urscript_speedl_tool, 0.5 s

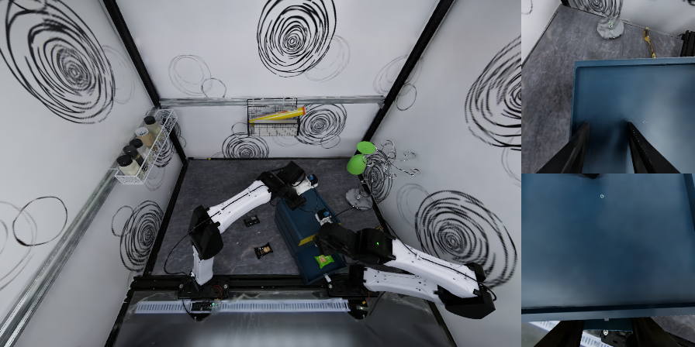R 238 702 267, -18 84 51, 94 -1 35, 55. L 164 658 413, 55 80 23, 38 0 -93, 52. Camera 893, 0 76 65, 100 0 0

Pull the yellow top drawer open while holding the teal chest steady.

speedl(in_tool([-0.001, -0.001, -0.001, 0.00, 0.00, 0.01]), a=5) # right
rq_move(135) # right
speedl(in_tool([0.001, 0.002, 0.001, -0.01, -0.01, 0.00]), a=5) # left
rq_move(109) # left
